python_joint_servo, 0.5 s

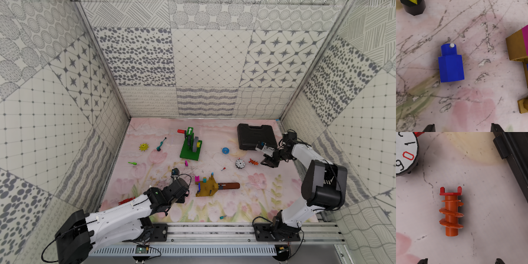R joints -14 97 64 -44 -24 -71, 348 -321 79, 29 35 -89, 85 -52 7, 48. L joints -54 54 26 -33 -18 -45, 169 157 68, 50 -20 -84, -11 -98 16, 46. Camera -116 76 888, 64 -1 -77, 0 -100 2
right.servo_j([-0.240, 1.693, 1.121, -0.774, -0.419, -1.238])
right.gripper.move(0.048)
left.servo_j([-0.947, 0.935, 0.446, -0.579, -0.315, -0.789])
left.gripper.move(0.046)

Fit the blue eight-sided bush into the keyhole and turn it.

right.servo_j([-0.401, 1.802, 1.086, -0.776, -0.734, -1.433])
right.gripper.move(0.049)
left.servo_j([-1.296, 1.142, 0.414, -0.539, -0.779, -1.164])
